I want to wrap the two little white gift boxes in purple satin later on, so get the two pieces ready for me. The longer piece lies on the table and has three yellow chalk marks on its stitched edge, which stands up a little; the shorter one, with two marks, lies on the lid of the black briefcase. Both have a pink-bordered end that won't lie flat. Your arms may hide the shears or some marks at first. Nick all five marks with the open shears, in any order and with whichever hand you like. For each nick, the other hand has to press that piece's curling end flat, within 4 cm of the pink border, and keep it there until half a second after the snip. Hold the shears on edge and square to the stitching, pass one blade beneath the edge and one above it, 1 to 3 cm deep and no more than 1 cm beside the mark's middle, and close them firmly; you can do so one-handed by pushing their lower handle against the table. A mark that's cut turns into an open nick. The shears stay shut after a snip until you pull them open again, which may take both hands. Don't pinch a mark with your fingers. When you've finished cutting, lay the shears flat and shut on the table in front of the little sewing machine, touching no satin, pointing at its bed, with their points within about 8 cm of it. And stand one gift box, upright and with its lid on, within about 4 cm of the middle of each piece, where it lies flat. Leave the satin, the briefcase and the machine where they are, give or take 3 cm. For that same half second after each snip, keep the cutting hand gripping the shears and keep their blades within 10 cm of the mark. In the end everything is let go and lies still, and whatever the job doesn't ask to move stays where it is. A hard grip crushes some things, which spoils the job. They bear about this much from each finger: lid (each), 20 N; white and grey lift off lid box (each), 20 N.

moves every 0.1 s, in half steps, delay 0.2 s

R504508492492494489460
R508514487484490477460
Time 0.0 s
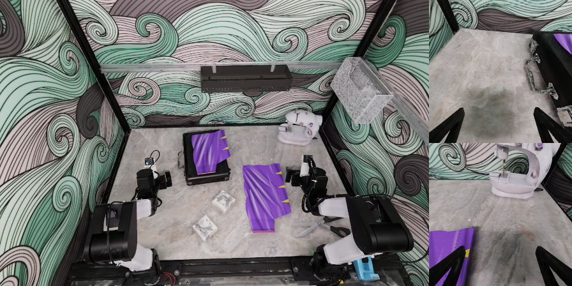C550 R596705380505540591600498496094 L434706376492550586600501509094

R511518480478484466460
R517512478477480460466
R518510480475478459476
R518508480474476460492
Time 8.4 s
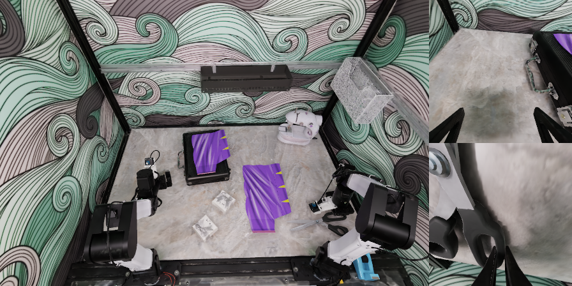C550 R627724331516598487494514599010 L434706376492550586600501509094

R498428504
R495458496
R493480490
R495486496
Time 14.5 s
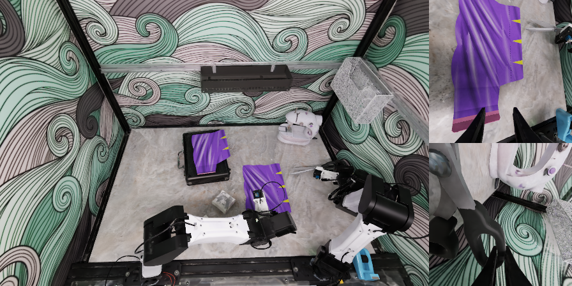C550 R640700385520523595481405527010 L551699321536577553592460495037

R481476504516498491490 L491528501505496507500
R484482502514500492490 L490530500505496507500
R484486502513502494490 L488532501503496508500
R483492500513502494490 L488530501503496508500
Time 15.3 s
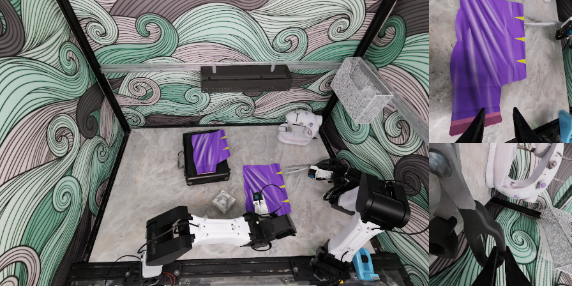C550 R635700388517521596479405524010 L551702320536577553592460497037

R497488495510502493490 L488518501503498508500
R497488495510502493490 L488518501503498508500
R498488497510500493490 L490516503503498508500
R499490498508500494490 L490512503502498506500
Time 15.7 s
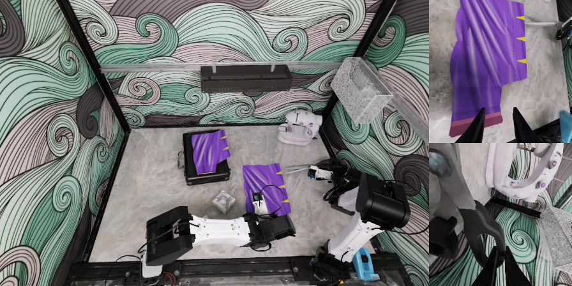C550 R634700387518520596479405523010 L551703320535577554592460496037

R499490498507500495490 L492506503
R500492500505500497490 L496502501
R500492500
R501494502
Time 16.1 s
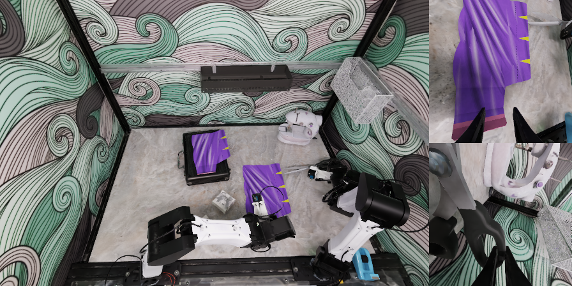C550 R634699387518517597478405521010 L550704320533577555592462497037

R501496502
R501496502
R501496502
hold
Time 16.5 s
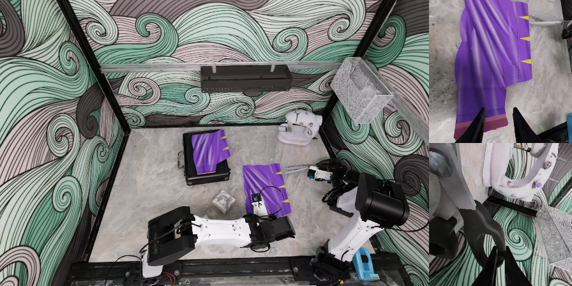C550 R634699387518516597477405520010 L550705320533577555593463497037

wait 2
R500498500 L502504496487506499500
R498498497 L503510493476512500500
R497498495 L505516489463518499500
R495500493 L505514489457522498500
R494500492 L508512487454524498500
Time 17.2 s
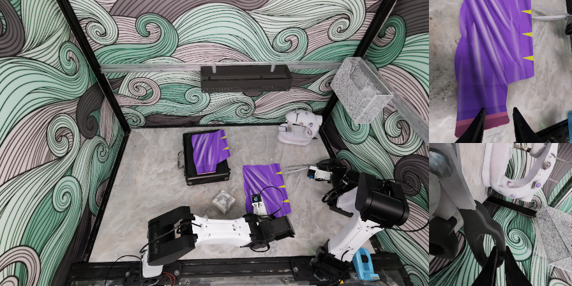C550 R634698387518516597477405520010 L549707319533581548593464497037

R493502490501502502490 L513510481453528496500
R493502490 L515510477453530496500
R491504491 L513512474450530496500
R491506491 L511528470463524497500
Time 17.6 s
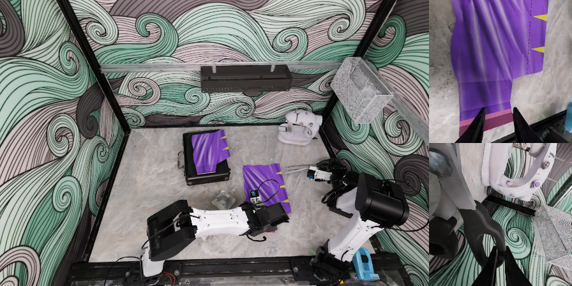C550 R634698386519515597476405519010 L549710320536589528593463498037

R489506491 L510542469477518495500
R483508493 L510548466487514495500
R477510495 L508550470491510494500
R477510495 L514532478495508493500
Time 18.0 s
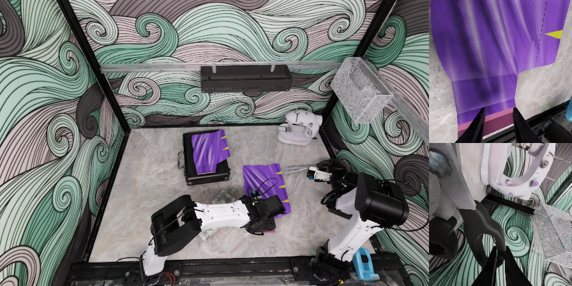C550 R633698385520514597476405519010 L549715318536592514593464497037

R477510495498498504490 L515522480496506491500
R477510495498498504490 L514518482496506491500
R479512495496498505490 L510518483495504493500
R478514496497498507490 L506518484495504496500
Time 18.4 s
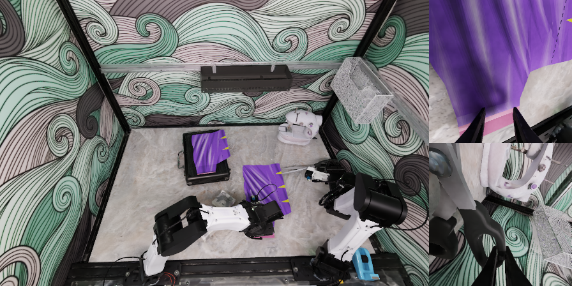C550 R630698385520513597476405518010 L549721316537592513593463496037

R478514496496498508490 L501522484493504497500
R482514496496498508490 L500522486493504500500
R485518496497498510490 L497522485493504500500
R488520494496498512490 L496522483492504503500
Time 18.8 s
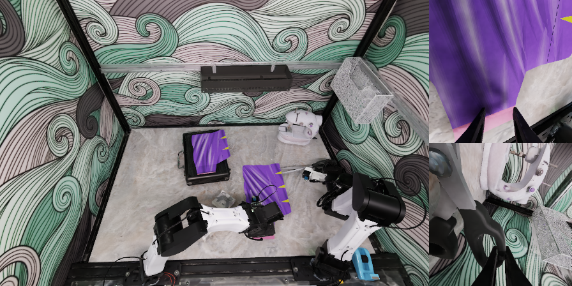C550 R628698385520513597477404518010 L551721316540591513592460495037

R491526494497498517490 L496522483492504503500
R493528493497498520490 L494522485492504503500
R494526495497498517490 L494522485492504503500
R494518495498498514490 L495522486492504503500
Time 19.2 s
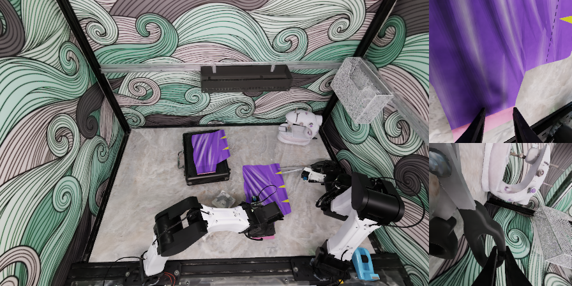C550 R628700385520514597481403518010 L551721316540591513592460495037

R494514495498498511490 L494522487494504502500
R494514495497498510490 L494522487494502502500
R494514495497498510490 L494522487492502503500
R495512496497498510490 L491522487493502505500
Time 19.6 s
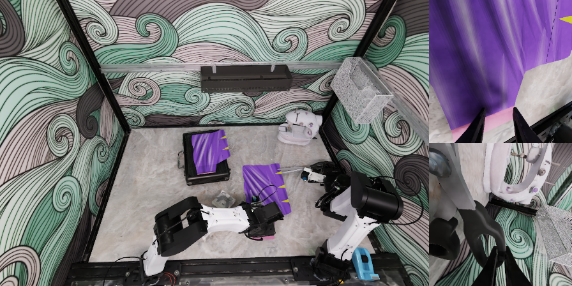C550 R628701385520514597483403518010 L551721316540590513591460495037

R495510496497498507490 L491522487493504505500
R496508498497498507490 L491522487493504505500
R497506500 L491522487493502505500
R497504500 L491522487493502505500
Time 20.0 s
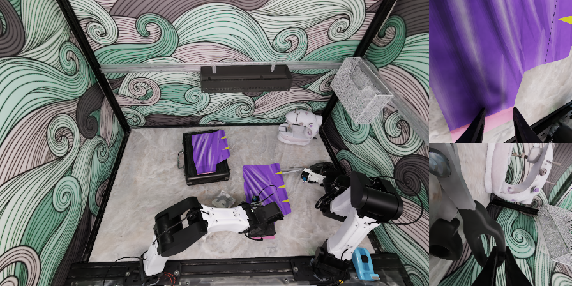C550 R627702384520516597485403519010 L551721316541590513591460495037

L491522487493502505500
L491522487493504505500
L491522487493504505500
R500496500 L491522487493502505500
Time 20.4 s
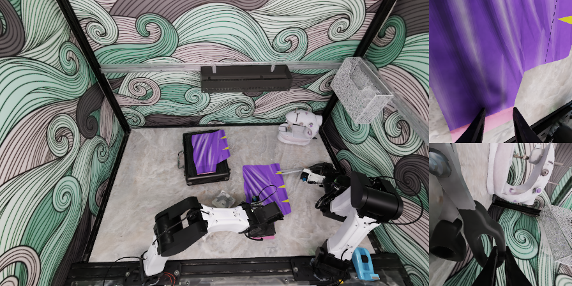C550 R627703384519517597487403520010 L551721316541590513591460495037

R501494502 L491522487493502505500
R501494502 L491522487493502505500
R501494502 L491522487493504505500
R501494502 L491522487493504505500
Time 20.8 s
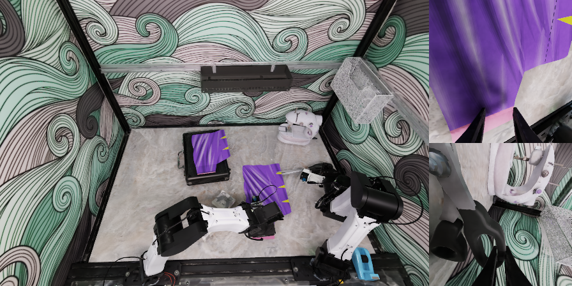C550 R627703384518518597488403520010 L551721316541590513591460495037

R502512496498500504490 L491522487493502505500
R503528493494500509490 L491522487493502505500
R503530493493500510490 L491522487493502505500
R503538490490502510490 L491522487493504505500
R501544487487502509490 L491522487493502505500
R501550484484502512490 L491522487493502505500
R501552484483502510490 L491522487493502505500
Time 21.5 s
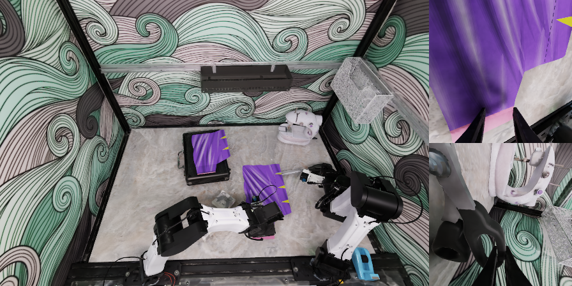C550 R626704384518518597489403520010 L551721316541590513591460495037

R500558483481502511490 L491522487493504505500
R499562481479502512490 L491522487493504505500
R498568480478502513490 L491522487493502505500
R498574477473504514490 L491522487493502505500
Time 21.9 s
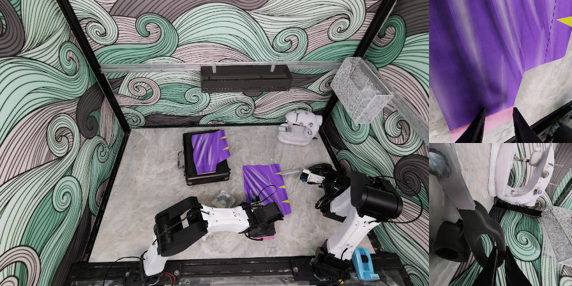C550 R626704384517518597489403520010 L551721316541590513591460495037

R497578475472504515490 L491522487493502505500
R498578477472504515490 L491522487493502505500
R498578477472502515490 L491522487493504505500
R498578477473502514490 L491522487493504505500
R498578477473502514490 L491522487493502505500
R498578477472502515490 L491522487493502505500
R497578478472504515490 L491522487493502505500
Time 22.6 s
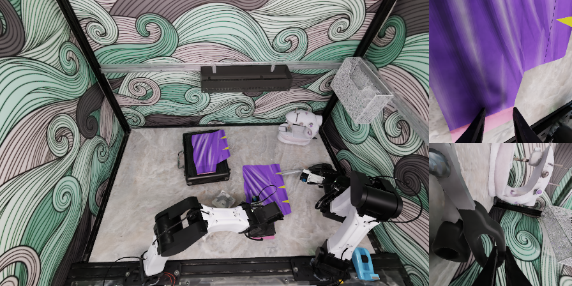C550 R626704384517517597489402519010 L551721316541590513591460495037

R497576478472504515490 L491522487493504505500
R497574478472502512490 L491522487493504505500
R497560482476502507490 L491522487493502505500
R498548487478500501490 L491522487493502505500
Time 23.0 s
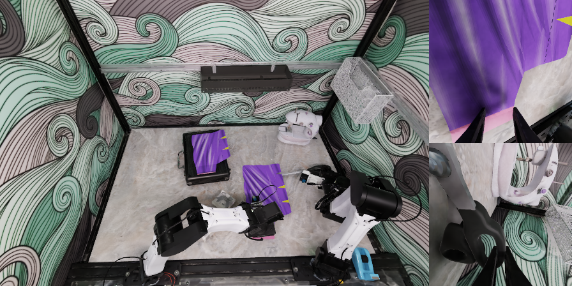C550 R626707383517521596496403522010 L551721316541590513591460495037

R498548487480500499490 L491522487493502505500
R498548487480500499490 L491522487493504505500
R498548487480500499490 L491522487493504505500
R497548485479500498490 L491522487493502505500
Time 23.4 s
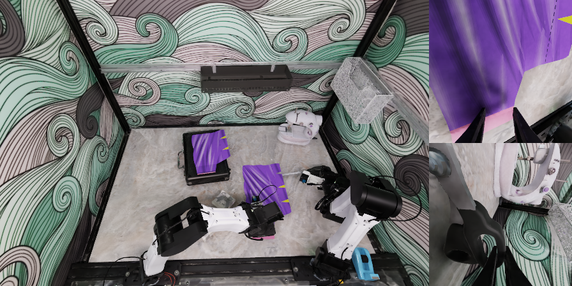C550 R626708383517521596497403522010 L551721316541590513591460495037

R495548486479500498490 L491522487493502505500
R507520495490500497490 L491520487493502505500
R516494506505502497490 L492520489493504505500
R517486510508502494490 L492520489493504505500
R540480511507502493490 L491510491493502505500
R561474510505502489490 L491500494493502505500
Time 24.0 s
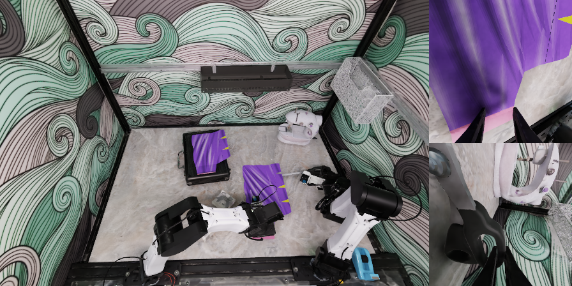C550 R627708382516520597497402521010 L551721316541590513591459495037

R580458509504502488490 L491470501493502505500
R581442511504502485490 L493442510493502505500
R568416513505498487490 L494406516494504502500
R559392514508498487490 L497376527
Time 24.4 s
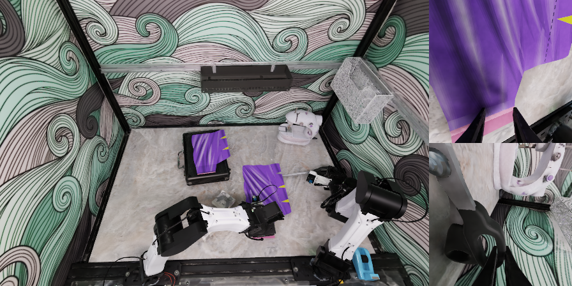C550 R635708382518521596497403522010 L551720316539591513592461495037

R537394518522504531490 L508374539505512487500
R519400523538510574490 L518380543515522477500
R505420524547518611490 L527400545524530471500
R503424522551524631490 L538412547530536466500
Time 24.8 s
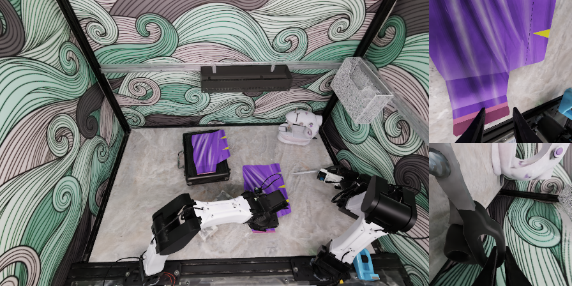C550 R644704381519527594512404525010 L552707321540591512592460493037

R493418515542516608490 L557414553534538461500
R477416509532504583490 L569412559538538456500
R461414501524494561490 L574420563542538455500
R451418493520490552490 L578428565544538454500
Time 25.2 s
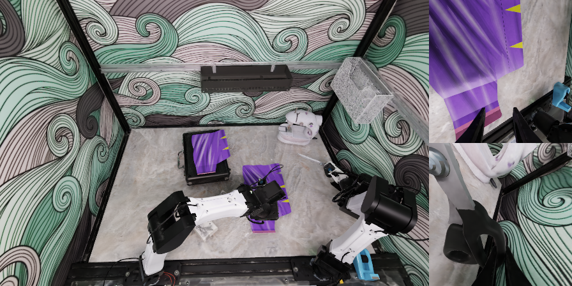C550 R643706380515531594567427513010 L556702327550585515585454475037

R439432487515486548490 L577440563544538459500
R433442481511484546490 L572456559545536463500
R426446479510482545490 L564458555546536465500
R421446478508482543490 L558450554549536465500
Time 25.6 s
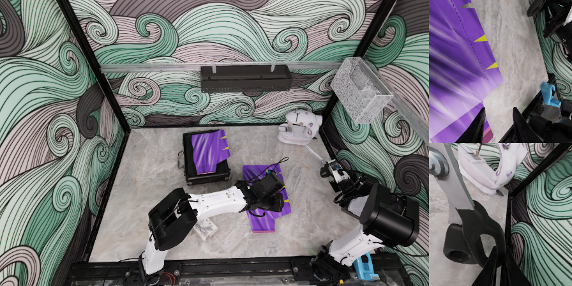C550 R634704376503535594585449516010 L565698335565574520573449454037

R418446475508480543490 L551444552552536466500
R418448475507480544490 L544446548551536469500
R418450475504480544490 L540452543552536470500
R418450475504480544490 L538454537554534472500
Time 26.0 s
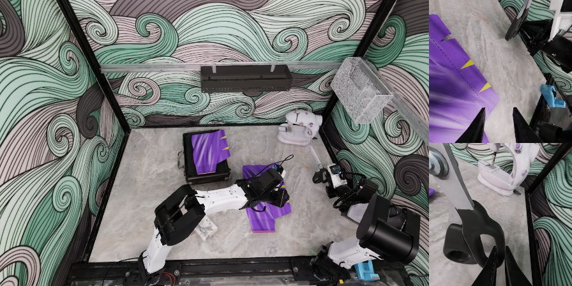C550 R623705368490539591594474522010 L571696342575562523559453435037

R421452475502482545490 L540456533554534472500
R425454474501482546490 L544456530555534471500
R431454478501484546490 L545458529557532469500
R433452479500484544490 L545460529560532470500
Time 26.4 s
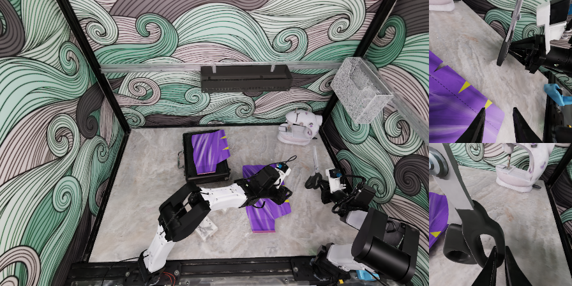C550 R612705361475542588596501527010 L575696346583551523545464419037

R451452490506486530490 L554460528547524474500
R470450502512488516490 L559458524534518476500
R484450512517490503490 L559450522524512478500
R490448517519490496490 L548440515519510479500
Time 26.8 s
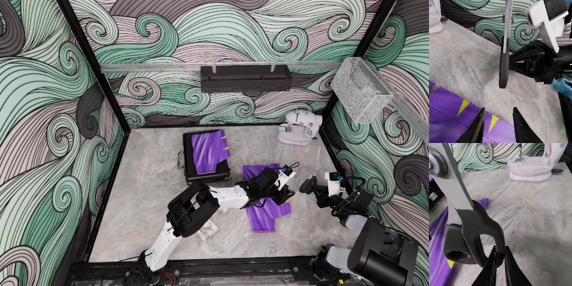C550 R605706356465542584593524527010 L581701348587544523535477409037

R493446517523492494490 L540442511516508481500
R494444519524490493490 L537448511513506484500
R497448520523492491490 L537454508511506485500
R500460517519494492490 L535460507511506487500
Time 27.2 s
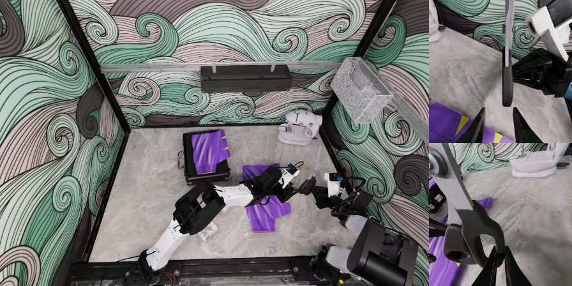C550 R604705356463541583592526528010 L585700351588540523534479408037

R500470514513496494490 L532464504511506487500
R497478510509494496490 L534470503509506489500
R496486505506496498490 L531474502507506490500
R506494505 L525470504507504490500
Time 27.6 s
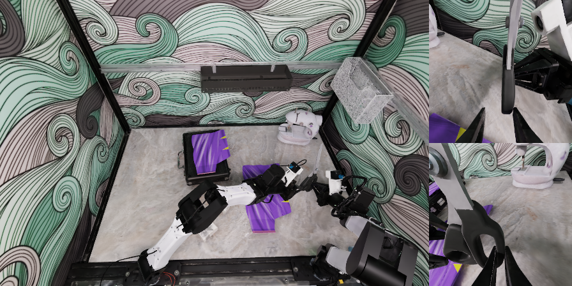C550 R603700358461535585592521533010 L589699352590538523533479408037

R510500503 L518460504509504489500
R510502503 L513456505509504489500
R508504501 L513456505509504489500
R508504501 L512456504509504489500
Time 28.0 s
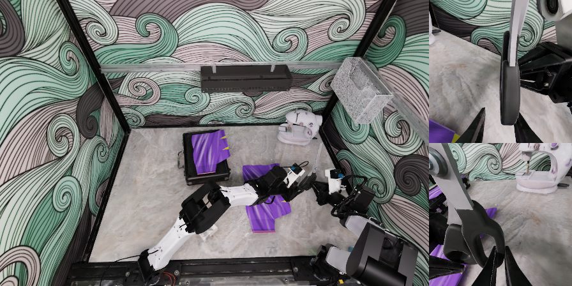C550 R603699358460534585592520535010 L591701352589539523532479408037

R508504501 L512456504509504489500
R508504501 L512462504507504490500
R506504501 L508468501507504493500
R503502500 L507476500505504494500
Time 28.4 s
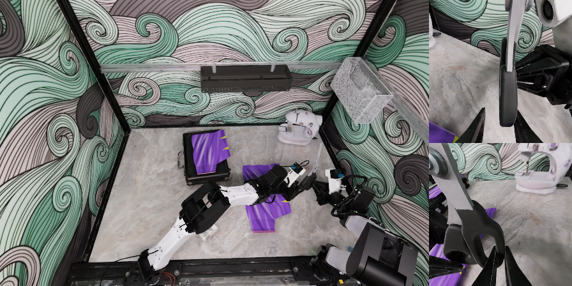C550 R603699358461534586592520534010 L591698352590537523532480407037

L503486498
L502490499
L500492500
L500494500
